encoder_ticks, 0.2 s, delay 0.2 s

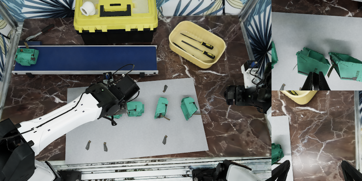R joints -19 71 54 -47 -7 -17, 283 -376 148, 43 -1 -90, -1 -100 1, 92. L joints -48 95 68 -52 -16 -55, 259 86 104, 31 4 -95, 14 -99 0, 13. Camera -4 6 871, 39 -1 -92, -2 -100 0
1833,2861,2660,1510,1966,1853,92,1499,3132,2827,1452,1861,1420,13

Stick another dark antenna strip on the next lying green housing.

1833,2861,2660,1510,1966,1853,92,1500,3130,2833,1448,1864,1422,9
